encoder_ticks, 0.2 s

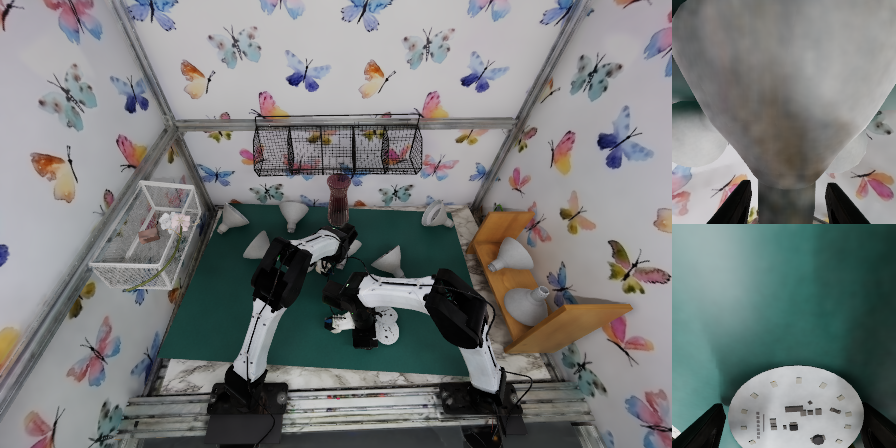R joints 61 122 84 -65 5 -29, 179 -21 21, -3 -22 -97, 100 -2 -2, 92. L joints -32 130 94 -52 -59 95, 448 204 89, 49 71 -50, -82 57 0, 52. Camera -149 81 885, 66 0 -75, 0 -100 1
2740,3431,3000,1312,2110,1723,92,1689,3522,3123,1462,1380,3125,52

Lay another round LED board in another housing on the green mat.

2738,3418,3001,1316,2107,1721,92,1689,3523,3120,1475,1381,3133,52
